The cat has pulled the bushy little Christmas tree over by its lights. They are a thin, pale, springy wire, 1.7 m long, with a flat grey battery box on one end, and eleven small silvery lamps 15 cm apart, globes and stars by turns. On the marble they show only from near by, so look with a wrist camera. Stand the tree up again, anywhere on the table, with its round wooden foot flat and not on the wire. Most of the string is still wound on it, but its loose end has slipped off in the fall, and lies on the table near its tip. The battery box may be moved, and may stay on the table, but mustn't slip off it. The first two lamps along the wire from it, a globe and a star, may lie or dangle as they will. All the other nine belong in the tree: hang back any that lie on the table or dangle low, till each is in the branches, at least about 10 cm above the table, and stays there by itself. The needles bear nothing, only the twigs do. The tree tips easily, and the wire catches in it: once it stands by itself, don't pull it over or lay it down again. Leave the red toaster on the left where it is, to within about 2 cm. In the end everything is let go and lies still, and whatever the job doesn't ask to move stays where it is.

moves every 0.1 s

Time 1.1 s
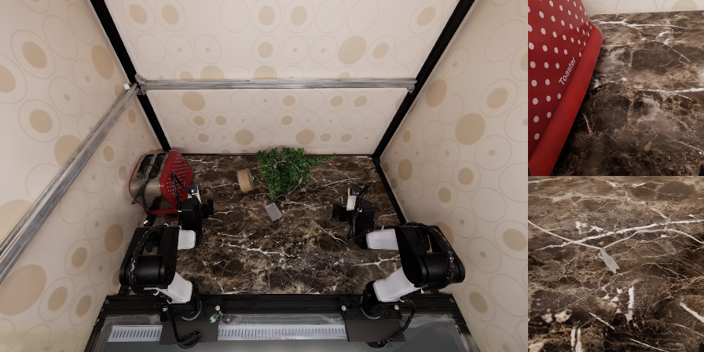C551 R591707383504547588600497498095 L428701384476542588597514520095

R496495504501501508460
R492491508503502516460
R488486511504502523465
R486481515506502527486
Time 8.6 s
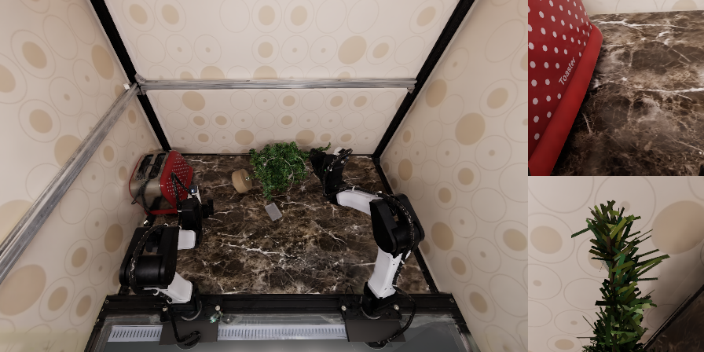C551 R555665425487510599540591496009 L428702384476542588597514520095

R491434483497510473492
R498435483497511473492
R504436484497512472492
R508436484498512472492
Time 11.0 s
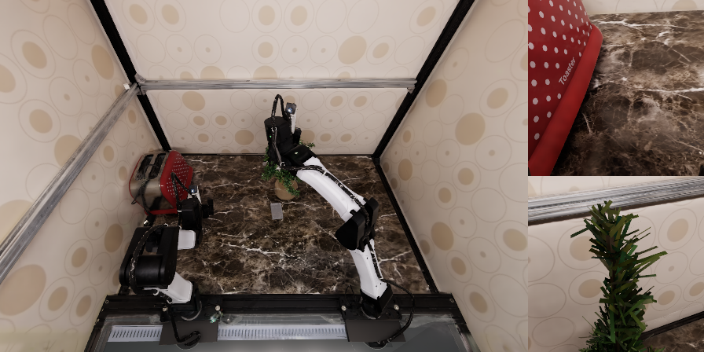C551 R527626419530513594595505469008 L428702384476542588597514520095

R510478497505504502492
R510478497506504503492
R510478497506503503492
R508479497505503503492
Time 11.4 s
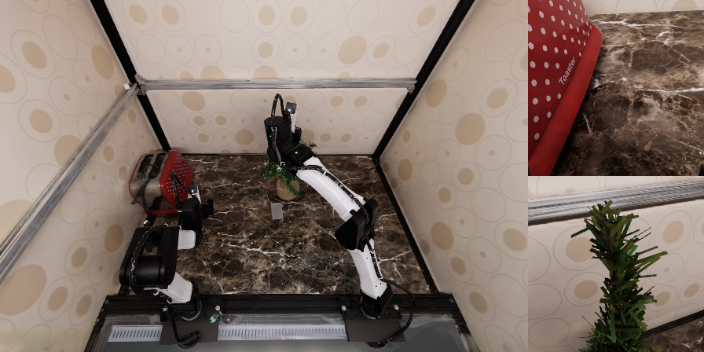C551 R528625418532513594594504467008 L428702384476542588597514520095

R507480498505502504492
R506482498505501504492
R503492500503501503492
R502499500
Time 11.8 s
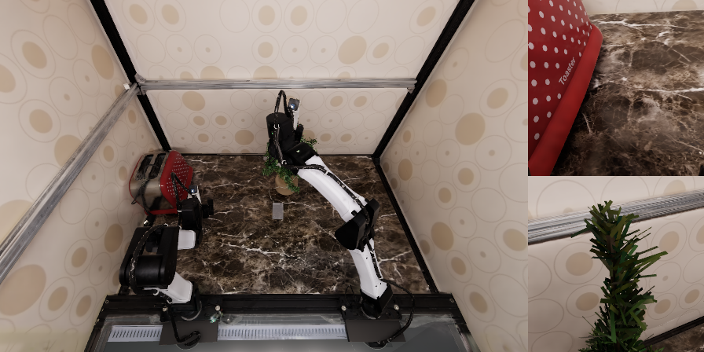C551 R529621418533509594594508466008 L428702384476542588597514520095

hold
hold
hold
hold
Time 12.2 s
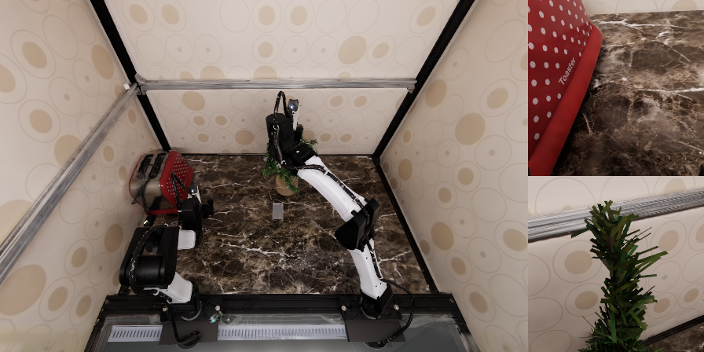C551 R529622418534510594594507466008 L428702384476542588597514520095

R500497499
R500496499
R501496499
R501496499
R501499499
R501502499
R501505499
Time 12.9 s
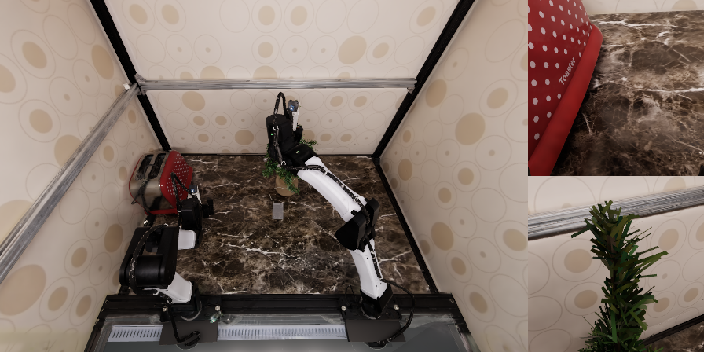C551 R529623418534510594594507466008 L428702384476542588597514520095

R500507499
R500504499
R500503500
R501503499
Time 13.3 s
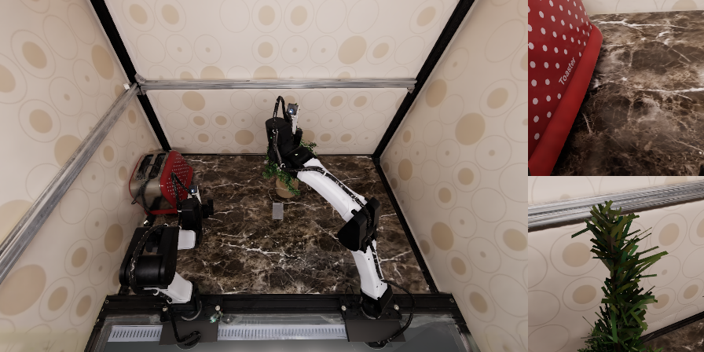C551 R528626418534510594594506466008 L428702384476542588597514520095

hold
hold
R501498500
hold
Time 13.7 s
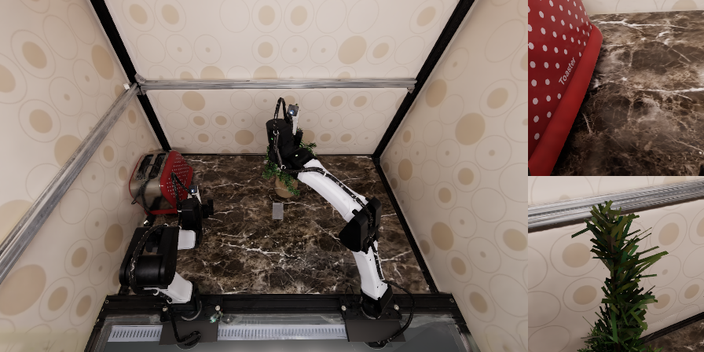C551 R529626418534510594594508466008 L428702384476542588597514520095

hold
R499499499500499500537 L500500500500500500460
R499499499500499500537 L500500500500500500460
R499501500500499500527 L500500500500500500465
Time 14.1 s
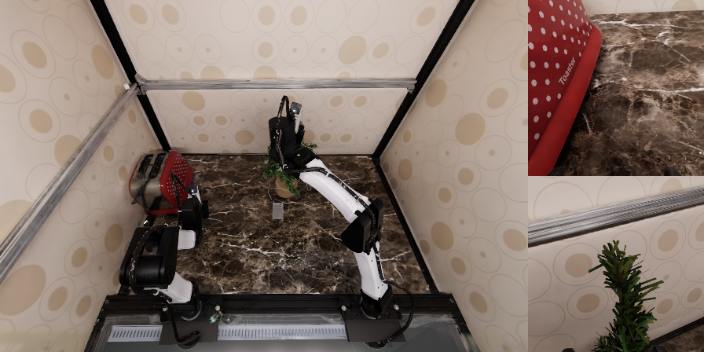C551 R530621416533506594593513466044 L428702384476542588597514520053

R497513503496499497500 L500500500500500500486
R493525506494499494500 L500500500500500500493
R492528507493499493500
R492527507493499494500
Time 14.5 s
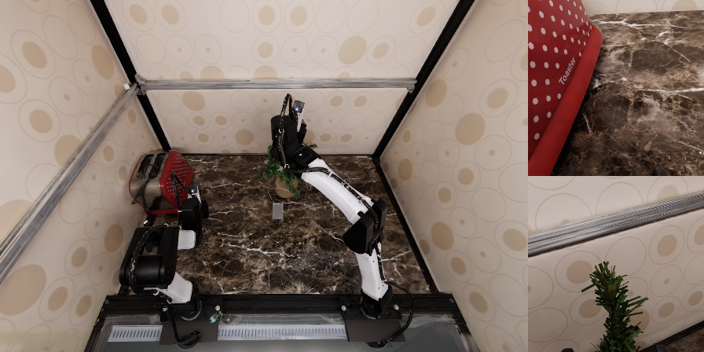C551 R530620416533506594593514466044 L428702384476542588597514520042

R494523506494499495500
R495516505496499496500 L508487500501507498500
R498507502 L516474501502514496500
L516474501503514497500
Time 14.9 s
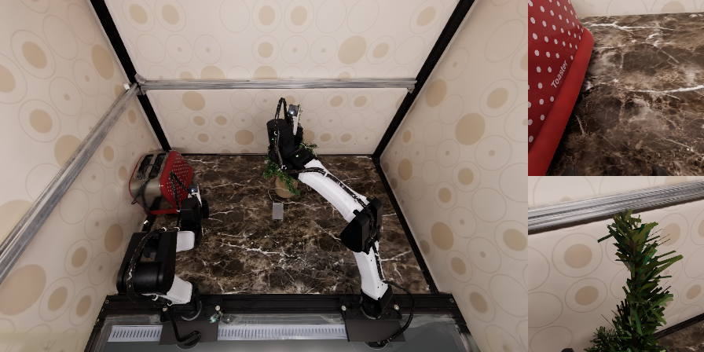C551 R529626417533509594594508467044 L431698383482542589598511514042

R496497485 L516473503503515497500
R493495470501499500500 L517478504501515497500
R492490457 L518474504501516496500
R495475458505499504500 L515474504503514497500
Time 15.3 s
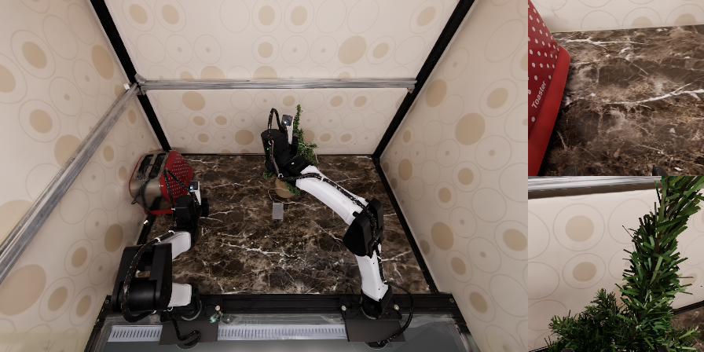C551 R524633411530514594595500469044 L435692383496540591600507502042

R506466457508496506500 L516472503503515497500
R518471457508493506500 L518473502502516497500
R521478454507490505500 L520468503503517496500
R519478456508485505500 L523461504504519496500
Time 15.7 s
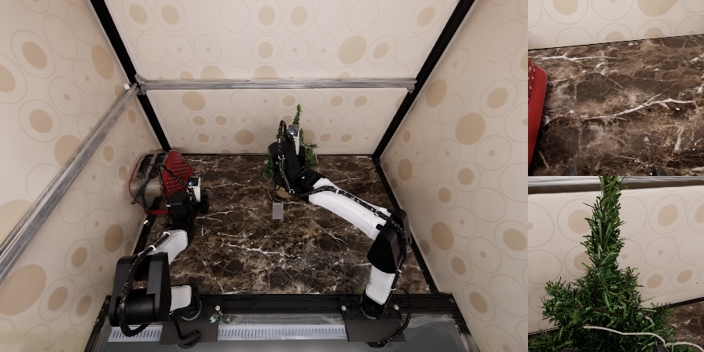C551 R529633398524513596597499476044 L439685383510539592599504488042

R517479458509480505500 L525460503504521495500
R514481467508482505500 L522466502503519496500
R514481469508480504500 L525465503504520496500
R515483469508479504500 L528464504504521496500
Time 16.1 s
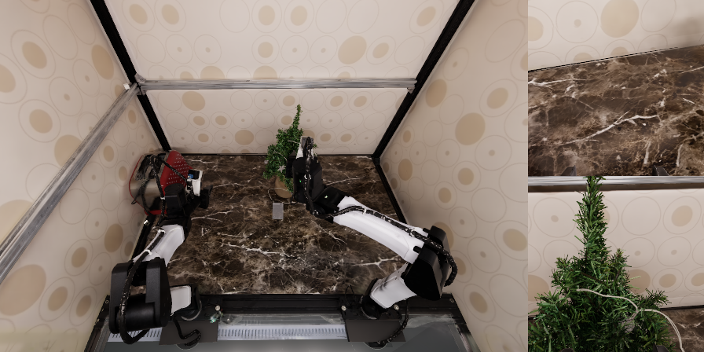C551 R534633386505511599600500495044 L445676385527535590596499471042

R514488471507481502500 L525466505504519496500
R517486474507481503500 L527464508505519496500
R516486476507480503500 L529467511504519496500
R517492477506480502500 L529470512503518496500
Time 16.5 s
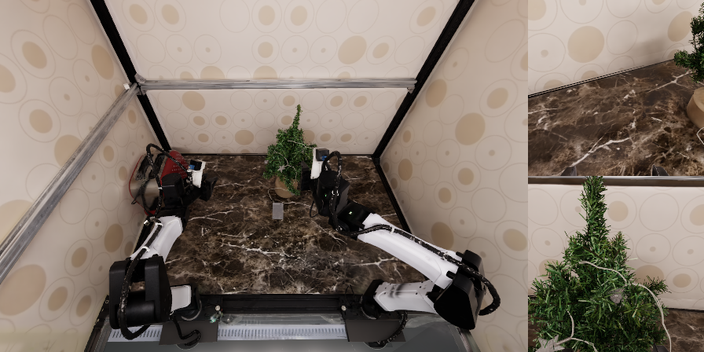C551 R541636378487510599599499513044 L452665388542529586590497457042

R519496483506479502500 L531467513504519496500
R520500490506478503500 L534465512505520496500
R519504494505478502500 L533466512505519496500
R517505499506477503500 L533466511505519496500
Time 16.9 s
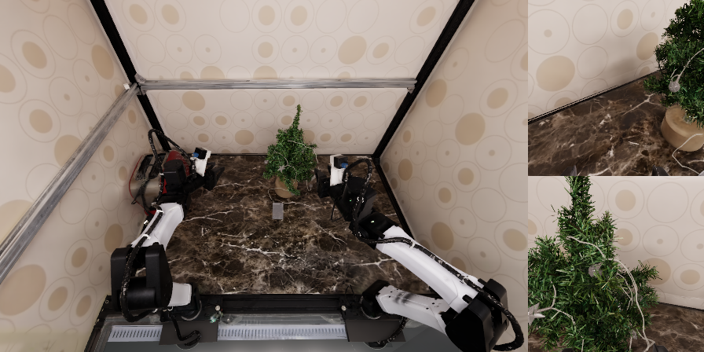C551 R552642377473511596596500527044 L460656393557524579582496442042

R514504502506475503500 L533467511505519496500
R516506504507474503500 L533466511505519496500
R505497499508478503500 L525475506503515497500
R502497500508477503500 L524476506503514497500
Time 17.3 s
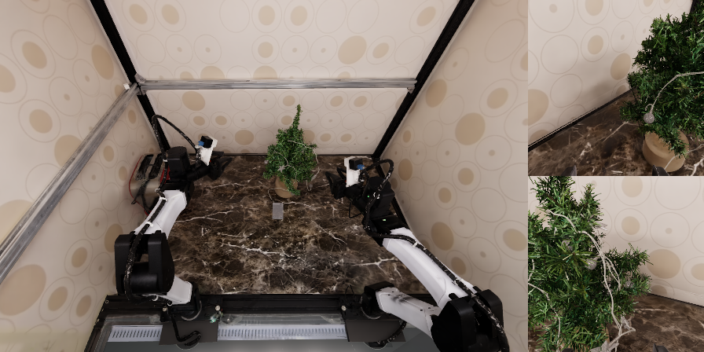C551 R562649380458512590591503542044 L468647397568518571572497431042

R504500502508476503500 L526475507502515496500
R517506508508477502500 L530470510503517496500
R511503503508481501500 L524476506502514496500
R504501503509478501500 L526477504502514496500
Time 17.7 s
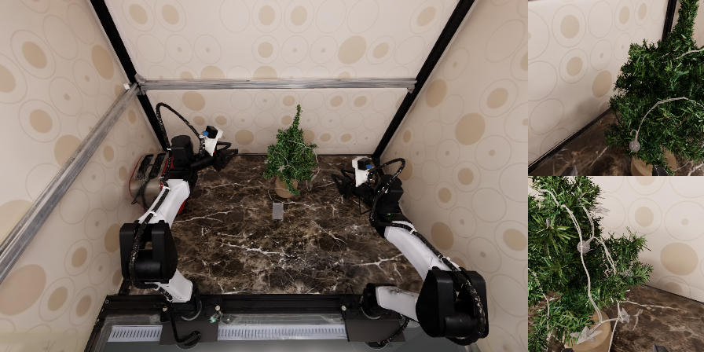C551 R569656385445512583583507555044 L474640400577513562563498422042

R504500506510477501500 L529478505501516496500
R513507513509477500500 L534474508501518495500
R509497509510482500500 L526481504500514496500
R503490511513481499500 L526483501500514496500
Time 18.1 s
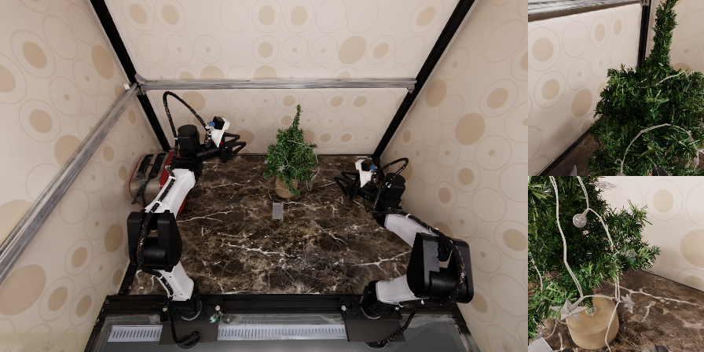C551 R574665389432511572573512567044 L482634403585509552552499415042

R501490515514480499500 L528483501500514496500
R505499523512480499500 L533480504500516496500
R506502519509484499500 L528484502500514496500
R503499514509485499500 L524487501499512497500
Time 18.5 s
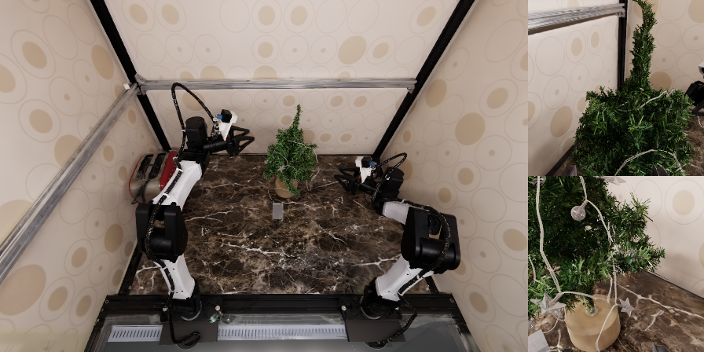C551 R576670397421507561561511578044 L490630405591505541541498409042

R501494512510486498500 L520489500499511497500
R503495513510488498500 L519488501500510497500
R504499511507490499500 L518490500499509497500
R503499508506492499500 L516491499499508498500
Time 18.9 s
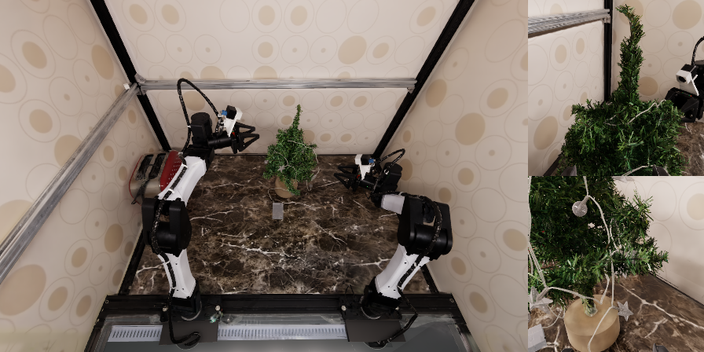C551 R577672401415505552552508585044 L495628406594504534534497406042

R503497507506493499500 L513491500500507498500
R503495507506494499500 L511491499501506498500
R504496507505495499500 L510493499500506499500
R504497507504495499500 L511494500500506499500
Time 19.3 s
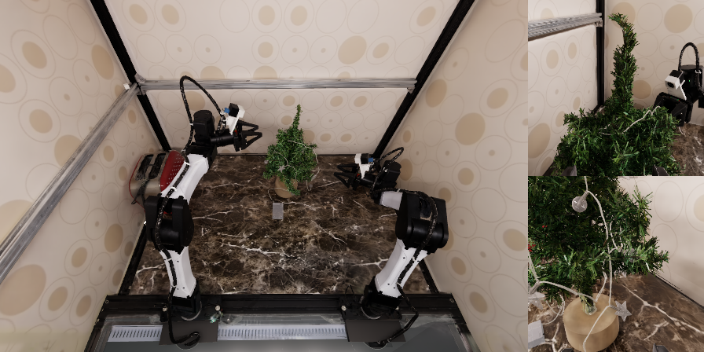C551 R577674403412504548548506588044 L497626406595502530530497405042

R504498506504496499500 L511493500500506499500
R503498505503496499500 L509495499499505499500
R502498503502497500500 L507498499499504499500
R502496502 L505499499499503499500
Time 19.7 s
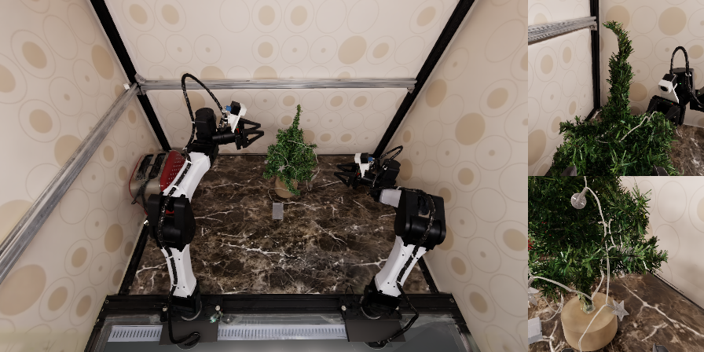C551 R577675404411504545545505589044 L499625407596501527527497404042

R502495501 L505498499
R502494501 L505498499
R502494501 L504499499
R503494501 L503498499
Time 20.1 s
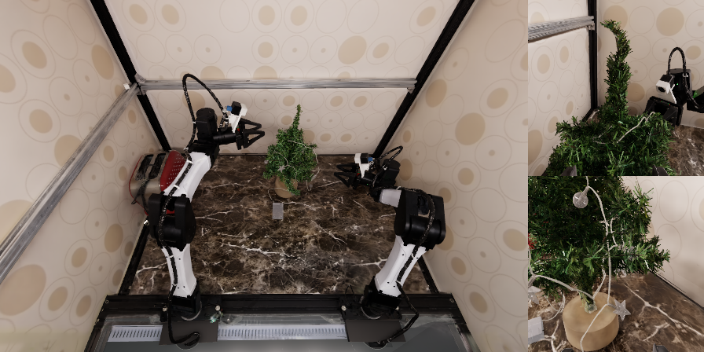C551 R577674404411504545545505589044 L500625407597501526526496403042

R503494502 L502498500
R502495501 L501497500
R500498501 L501498499
hold
